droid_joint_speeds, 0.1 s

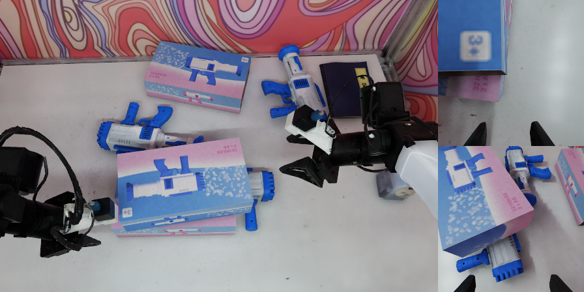R joints 2 90 67 -44 -49 -59, 340 -173 184, 25 76 -60, 95 -32 -2, 65. L joints -4 74 48 -57 29 78, 219 208 112, 8 -49 -87, -99 -13 -1, 41. Camera 20 -17 795, 49 -3 -87, -3 -100 2

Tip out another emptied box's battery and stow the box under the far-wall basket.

[0.00, 0.00, 0.00, 0.00, 0.00, 0.00, 0.30, 0.00, -0.03, -0.01, 0.01, -0.01, -0.02, 0.57]
